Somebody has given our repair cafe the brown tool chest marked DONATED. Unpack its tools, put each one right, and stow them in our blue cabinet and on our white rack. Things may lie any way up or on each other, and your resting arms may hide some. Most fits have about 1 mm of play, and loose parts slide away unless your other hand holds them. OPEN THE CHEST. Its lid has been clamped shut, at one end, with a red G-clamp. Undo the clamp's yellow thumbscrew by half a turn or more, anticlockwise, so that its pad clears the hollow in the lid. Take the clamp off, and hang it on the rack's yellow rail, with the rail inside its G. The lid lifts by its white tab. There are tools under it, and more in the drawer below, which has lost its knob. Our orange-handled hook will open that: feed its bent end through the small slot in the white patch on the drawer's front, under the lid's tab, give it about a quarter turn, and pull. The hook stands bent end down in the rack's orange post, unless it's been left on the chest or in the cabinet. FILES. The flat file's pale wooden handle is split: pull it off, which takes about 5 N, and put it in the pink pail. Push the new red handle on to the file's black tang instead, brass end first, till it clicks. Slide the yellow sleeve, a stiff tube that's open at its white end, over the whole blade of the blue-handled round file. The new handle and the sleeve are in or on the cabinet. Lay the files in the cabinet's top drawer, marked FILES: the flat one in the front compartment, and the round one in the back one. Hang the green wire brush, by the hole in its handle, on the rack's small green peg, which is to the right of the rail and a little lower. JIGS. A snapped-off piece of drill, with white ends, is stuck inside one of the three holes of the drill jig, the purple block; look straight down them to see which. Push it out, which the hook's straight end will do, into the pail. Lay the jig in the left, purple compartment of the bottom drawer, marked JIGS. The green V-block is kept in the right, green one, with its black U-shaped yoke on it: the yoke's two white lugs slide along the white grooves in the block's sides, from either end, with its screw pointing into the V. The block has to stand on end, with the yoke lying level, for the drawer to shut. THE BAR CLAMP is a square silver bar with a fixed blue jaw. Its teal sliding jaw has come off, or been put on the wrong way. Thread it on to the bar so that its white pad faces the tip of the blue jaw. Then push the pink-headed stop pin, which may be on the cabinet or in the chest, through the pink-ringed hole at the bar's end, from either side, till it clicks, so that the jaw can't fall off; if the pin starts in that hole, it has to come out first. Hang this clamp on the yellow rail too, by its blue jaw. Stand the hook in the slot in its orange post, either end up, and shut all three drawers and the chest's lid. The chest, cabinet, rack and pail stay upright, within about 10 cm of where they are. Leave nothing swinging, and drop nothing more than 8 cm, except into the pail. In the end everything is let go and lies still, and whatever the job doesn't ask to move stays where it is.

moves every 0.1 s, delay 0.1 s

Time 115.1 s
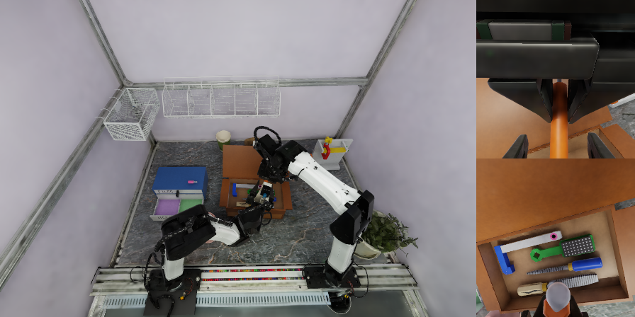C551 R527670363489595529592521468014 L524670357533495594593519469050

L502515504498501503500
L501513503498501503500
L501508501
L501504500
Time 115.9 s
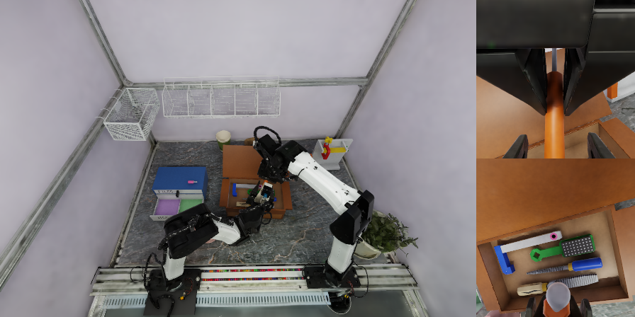C551 R527670363489595529592521468014 L525674358534497594592521467050

hold
hold
L499500500500499500460
L499500500500499500460
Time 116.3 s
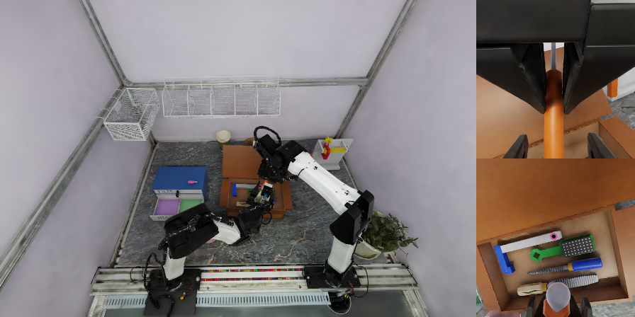C551 R527670363489595529592521468014 L525674358534498594592521467040

L499500500500499500470
L500500500500500500487
L500500500500500500487
L500500500500500500487
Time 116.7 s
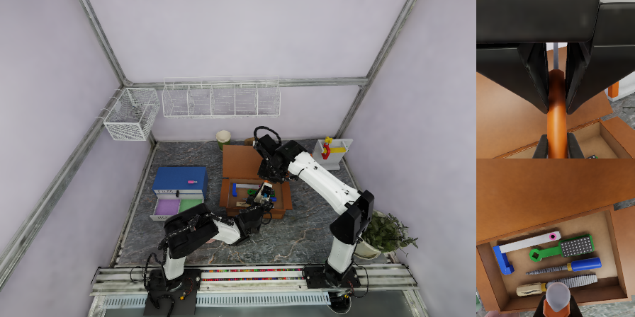C551 R527670363489595528592520468014 L525674359534497594592521468014

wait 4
R499500500500500501516
R499500500500500501516
R499500500500500501514
hold
R502501498
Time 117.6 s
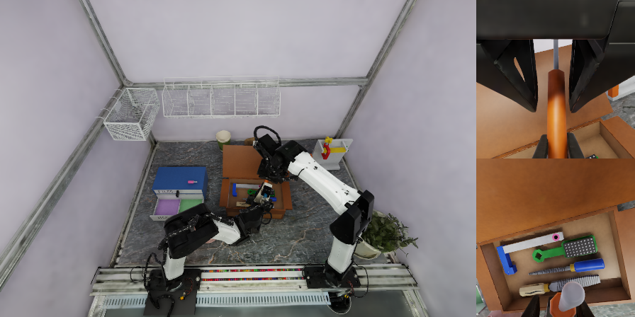C551 R526670363488595529592522468029 L525674359534498594592521468014

R502501498
R504501496498500498500
R505502495498500498500
R507495491497501497500
R509488488497501497500
R508482488498501497500
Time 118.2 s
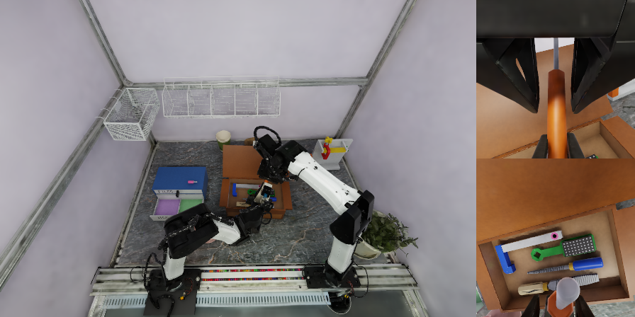C551 R527669363488595528592521468029 L525674359534498594592521468015

R506482490
R504485492499500498500
R502488494500500499500
R502496495
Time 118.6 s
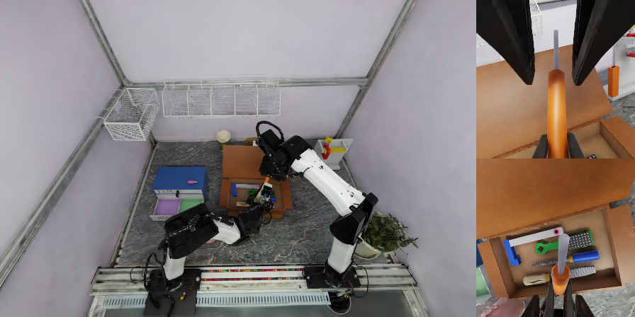C551 R527663361487595529592523469029 L525674359534498594592521468015

R502500496
R502502496498501498500
R502501497
R502501497
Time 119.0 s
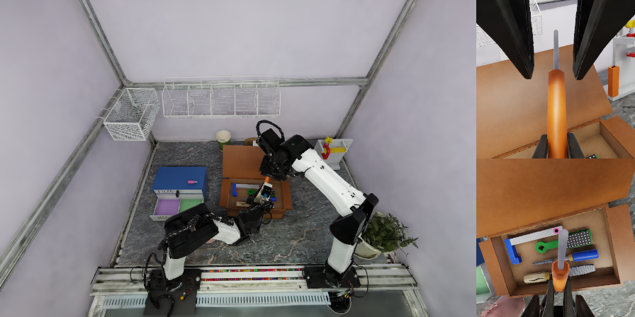C551 R527661361487595529592523469029 L525674359534498594592521468015

R502502498
R501503498
R501503499
R500502500
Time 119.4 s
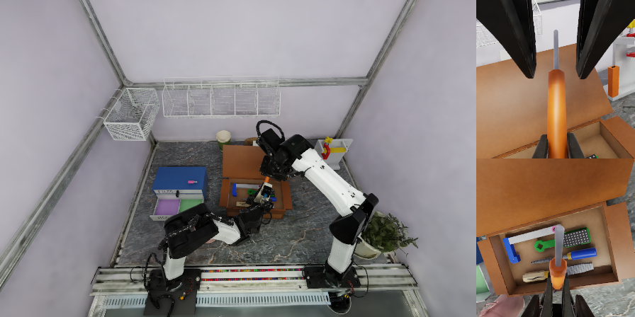C551 R527661360488595528592522468029 L525674359534498594592521468015

hold
hold
hold
R499498503504503506500 L502500499499501499490
R496497506507506514500 L504501498499502498490
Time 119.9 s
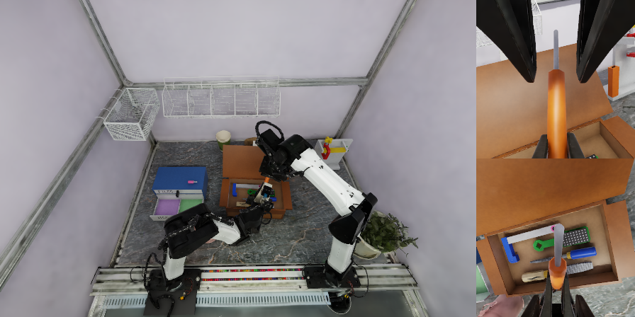C551 R527662360488595528592521468029 L525674359534498594592521468015

R499498504509509521500 L496499494495507493490
R500491502511511527500 L489496489492511489490
R501485501513512531500 L482495486489514484490
R498484502513511533500 L481488486487515480490
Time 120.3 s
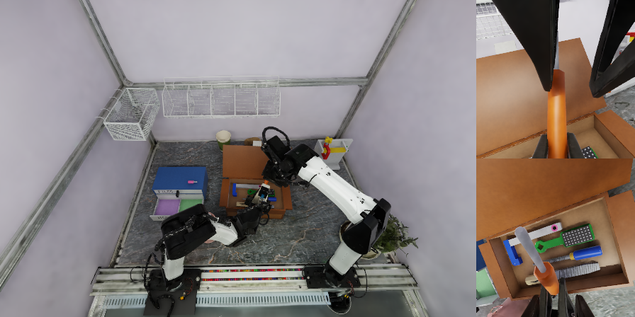C551 R529666358479592533586533461029 L523676357539500592591516461015

R495486501513509533500 L486489487485515479490
R492487502512508533500 L490495487484515480490
R491487502512507532520 L492500486482515481490
R491484502512505532520 L492504486481515483490
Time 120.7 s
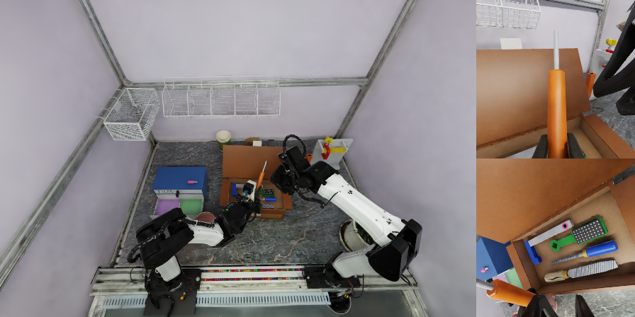C551 R531666356463583542571554456029 L517671354549501587587495451015

R491483502512504532511 L492504486480514483490
R491482501513503533500 L493503486480514483490
R490481500513502533500 L494503486479513483490
R490479499514500533500 L494504486478513484490
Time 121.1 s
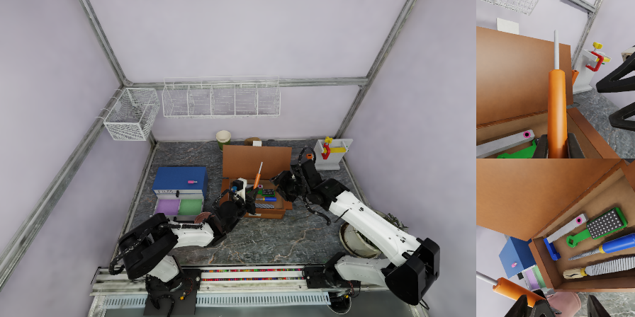C551 R531668354446566551549575455049 L514671352561506579576469444015

R490476499515499533500 L494504486477512484490
R490475497516498533500 L494504485477512485490
R490473495517496533500 L495505485476512485490
R490471494518494533500 L495506485476511486490
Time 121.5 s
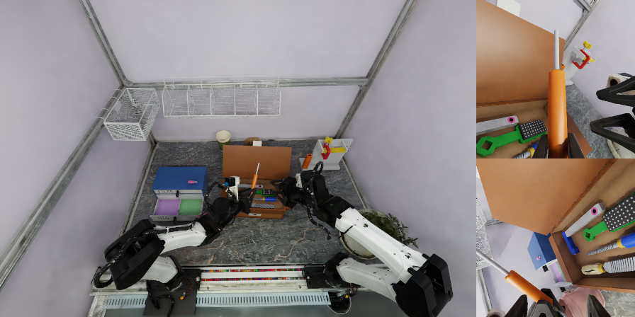C551 R531669352435549557529586459049 L512670350568509572565449444015

R490468492519492533500 L495505485476511486490
R490465489521491532500 L495505484475510486490
R490469486521489530500 L495503485476510487490
R490473484520488529500 L495502486477509487490
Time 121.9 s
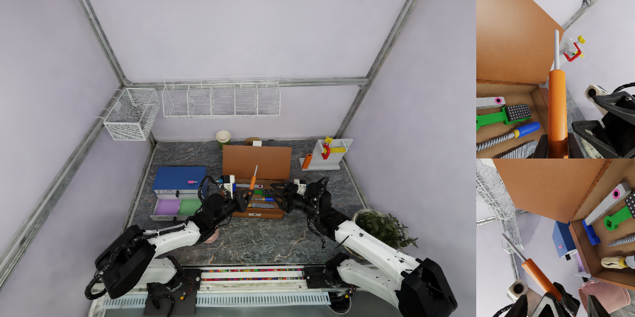C551 R529669350423526559506594466049 L510670348576512564552429452015

R487485484516487524500 L494502487477508488490
R485494484513487519500 L495501488479507489490
R488488486513490515500 L496500489484506492490
R487483490512492511500 L497500489484506491490
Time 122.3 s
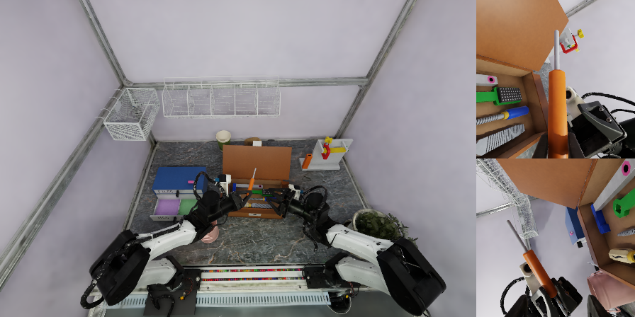C551 R525675347415507553489595470049 L508670346582516555539414467015

R486481492511493508500 L498499489483506491490
R488485494509495506500 L498497490485506492490
R488488498507496504500 L498497488482507491490
R489485500507497504500 L499495487481507491490
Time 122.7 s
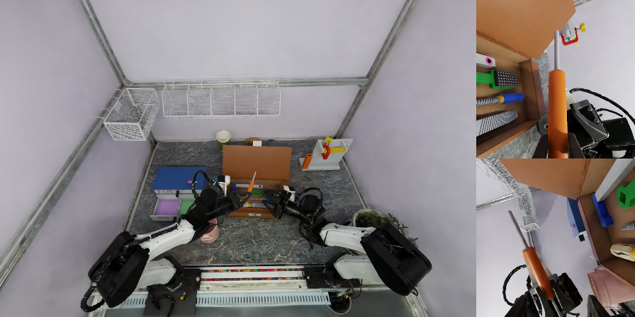C551 R521676346413503549487595470049 L507671345585517549531407479015

R491482501507498504500 L499494488484507491490
R495482500508498504500 L500492487482508491490
R498483499507499504500 L501491487479508490490
R500485498507499504500 L501491489484507492490
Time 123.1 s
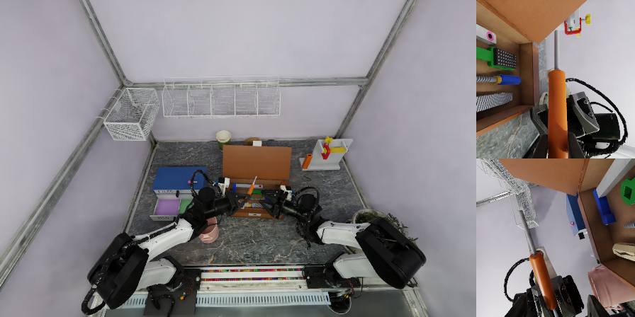C551 R519676346412503547487595470049 L507672342589519542524403493015

R500484498507499504500 L502489490484507492490
R500484498507499504500 L501489491484507492490
R500485498507499503500 L503490493484506492490
R500487498506499503500 L506493494486506494490
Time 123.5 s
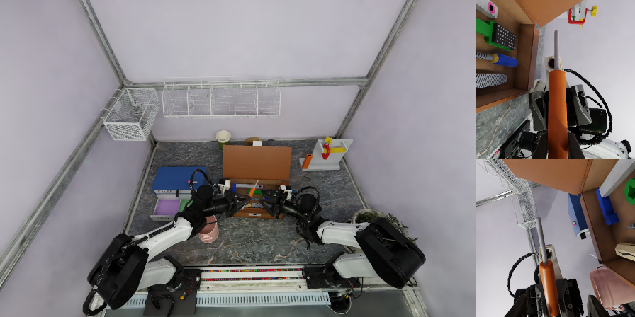C551 R519675346412501547486595472049 L507672340593519533516402510015

R500491498504499502500 L506495495490505496490
R500493498503499501500 L503494497494503497490
R500497498 L501493498498502498490
R500498498 L501493499
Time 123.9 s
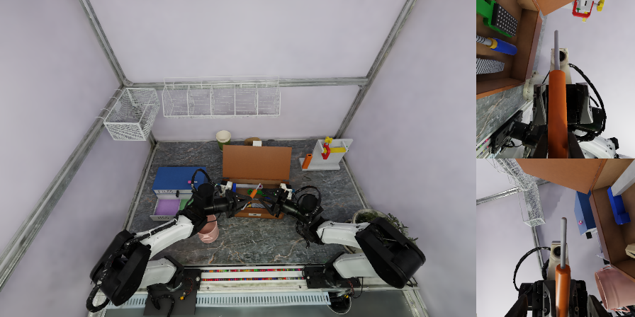C551 R519673346412498547484595475049 L508672339594518527513403519015

R500499498 L500493500
L500493500
L500494500
R500502499 L500496500
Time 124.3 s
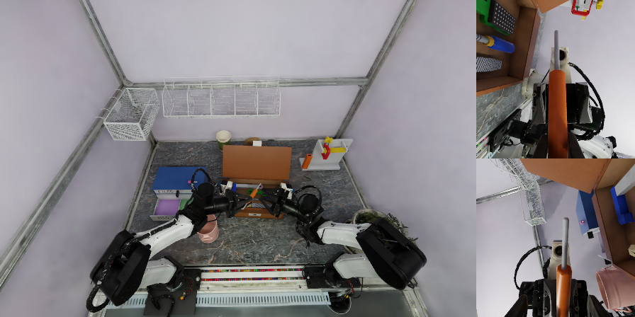C551 R519672346412497547484596476049 L508671339595518527513403520015

R500502499 L500497499
R500502500 L499498499
R500503500 L499498499
R500503500 L500498500
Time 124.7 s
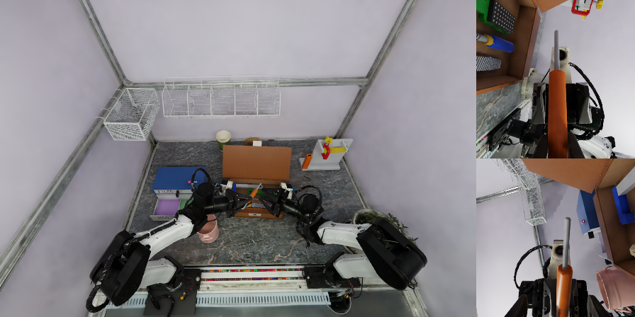C551 R519672346412496547484596477049 L508671339595518526513403520015

R500503500
R500503500
R500502500
hold
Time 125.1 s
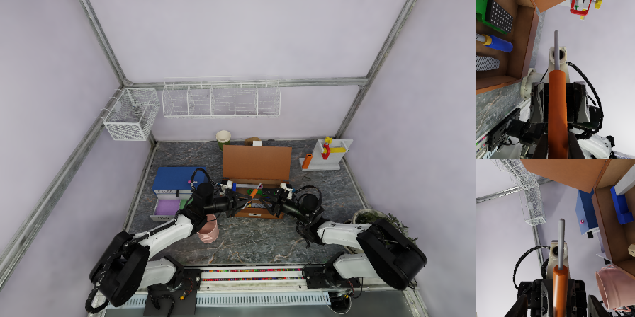C551 R519672346412497547484596476049 L508670339595517526512403520015

hold
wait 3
R494500504
R490500507501500501500
R487499509
